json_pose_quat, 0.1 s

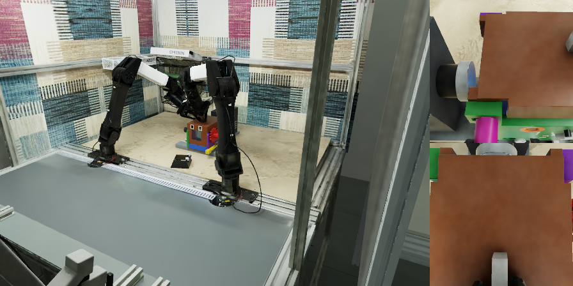R 281 -25 160, 50 -1 -87, -3 -100 0, 24. L 370 59 133, -3 -86 -52, -100 3 0, 37. Camera -864 -705 576, 82 44 -37, 47 -88 0
{"right": {"position": [0.281, -0.025, 0.160], "rotation": [0.003, 0.966, -0.014, 0.258], "gripper": 0.024}, "left": {"position": [0.370, 0.059, 0.133], "rotation": [0.355, 0.606, -0.625, 0.340], "gripper": 0.037}}

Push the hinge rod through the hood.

{"right": {"position": [0.280, -0.025, 0.162], "rotation": [0.003, 0.964, -0.015, 0.264], "gripper": 0.025}, "left": {"position": [0.370, 0.060, 0.136], "rotation": [0.360, 0.604, -0.624, 0.341], "gripper": 0.024}}
